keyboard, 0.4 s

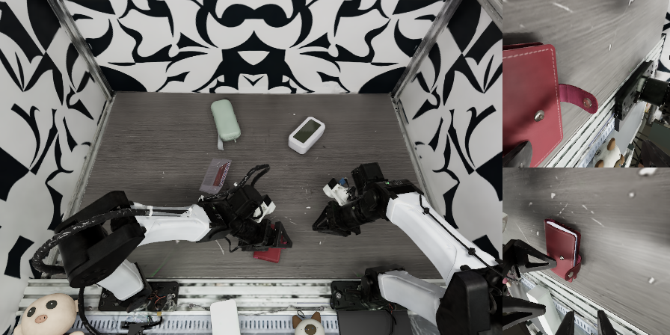R 190 739 253, -61 79 -4, 79 61 -4, 18. L 75 775 214, 74 65 -19, 64 -76 -11, 87. Camera 839, 1 86 51, 100 -1 0

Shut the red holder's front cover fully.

R> d10 r14 s1 e1 l1 x1 L> d4 f5 s1 e1
